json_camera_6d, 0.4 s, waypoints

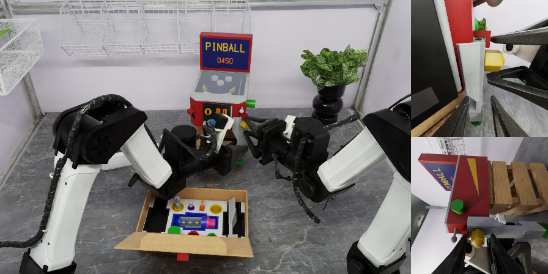R 107 -25 868, -59 -47 65, 3 80 60, 41. L 87 22 917, 81 -29 51, 58 47 -66, 35. Camera 678, 0 -81 -58
{"right": {"position": [0.107, -0.025, 0.868], "rotation": [0.804, -0.375, 0.462, 0.026, 0.798, 0.603], "gripper": 0.041}, "left": {"position": [0.087, 0.022, 0.917], "rotation": [0.052, -0.832, -0.552, 0.584, 0.474, -0.659], "gripper": 0.035}}

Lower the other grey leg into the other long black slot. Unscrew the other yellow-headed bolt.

{"right": {"position": [0.107, -0.025, 0.868], "rotation": [0.802, -0.376, 0.465, 0.026, 0.798, 0.602], "gripper": 0.011}, "left": {"position": [0.087, 0.020, 0.916], "rotation": [0.049, -0.832, -0.552, 0.581, 0.473, -0.662], "gripper": 0.000}}
